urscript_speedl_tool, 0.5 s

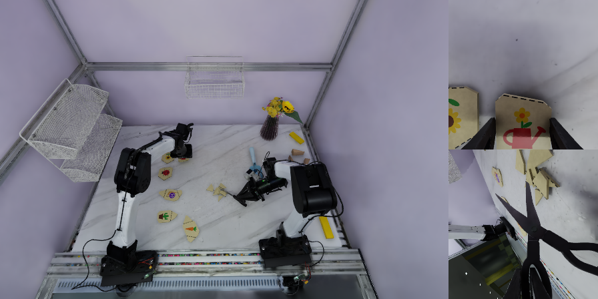R 72 814 384, -86 46 -22, 50 85 -17, 8. L -213 880 656, -3 93 37, 100 1 4, 55. Camera 904, 0 79 62, 100 0 0

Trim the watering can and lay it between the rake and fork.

speedl(in_tool([0.000, 0.000, 0.000, 0.00, 0.00, -0.01]), a=5) # right
rq_move(255) # right
speedl(in_tool([-0.001, 0.006, -0.001, -0.02, -0.01, 0.01]), a=5) # left
rq_move(58) # left
